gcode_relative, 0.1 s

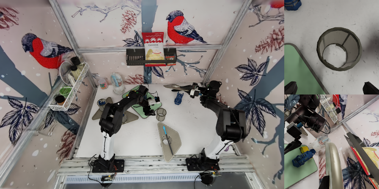R 413 -198 297, 25 97 0, 55 -14 82, 5. L 366 -10 107, -2 -66 -75, -100 -2 4, 88. Camera -131 70 880, 65 1 -76, -1 -100 -2

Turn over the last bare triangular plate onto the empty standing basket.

T1 G91 G1 X7.3 Y-9.6 Z-19.9 A-2.7 B-6.9 C-4.0 S0.0
T2 G91 G1 X0.3 Y0.5 Z0.1 A-0.2 B0.0 C0.2 S88.7
